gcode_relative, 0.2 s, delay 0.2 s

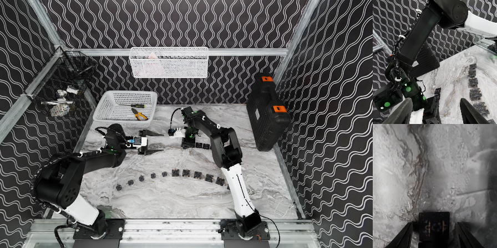R 432 -50 14, 0 29 -96, 100 -4 -1, 56. L 297 54 227, 0 -100 0, -88 0 -48, 61. Camera -125 -62 879, 63 0 -78, 0 -100 0

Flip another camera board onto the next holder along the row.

T1 G91 G1 X0.4 Y0.2 Z0.1 A0.1 B-0.2 C0.1 S31.2
T2 G91 G1 X0.0 Y0.0 Z0.0 A0.0 B0.0 C0.0 S62.4
